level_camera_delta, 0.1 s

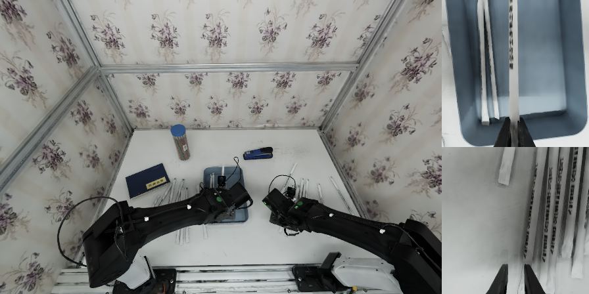R 242 755 265, 12 94 33, 94 0 -35, 16. L 1 705 285, 4 91 40, 100 -3 -4, 6. Camera 789, 0 76 65, 100 0 0

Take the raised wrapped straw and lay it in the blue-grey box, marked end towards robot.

R513499505507514496501 L490507500500491505498
